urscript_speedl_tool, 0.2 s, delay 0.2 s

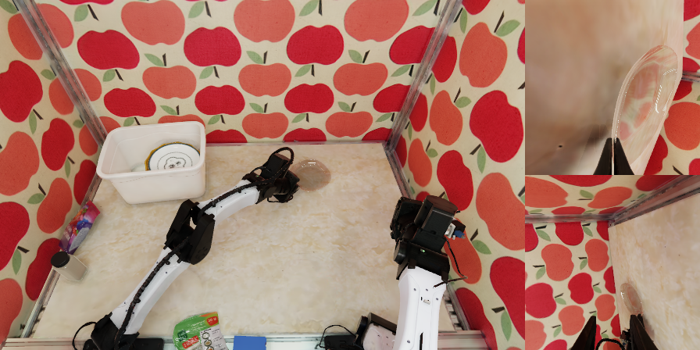R 354 638 431, 21 46 86, -11 89 -45, 32. L 112 838 651, 57 66 48, 51 -75 43, 3. Camera 858, -1 76 64, 100 1 0

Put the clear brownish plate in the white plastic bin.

speedl(in_tool([0.000, 0.000, 0.000, 0.00, 0.00, 0.00]), a=5) # right
rq_move(166) # right
speedl(in_tool([0.000, 0.065, -0.066, -0.02, 0.00, 0.00]), a=5) # left
rq_move(255) # left
